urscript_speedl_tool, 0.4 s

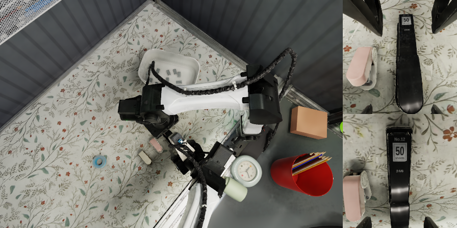R -24 666 139, 9 99 -7, 75 -2 66, 47. L 27 694 69, -48 70 53, 76 3 65, 59. Camera 760, 0 96 27, 100 0 0

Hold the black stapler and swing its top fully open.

speedl(in_tool([0.001, 0.000, 0.001, -0.01, 0.01, 0.01]), a=5) # right
rq_move(126) # right
speedl(in_tool([-0.013, 0.013, 0.006, 0.01, 0.00, 0.01]), a=5) # left
rq_move(96) # left
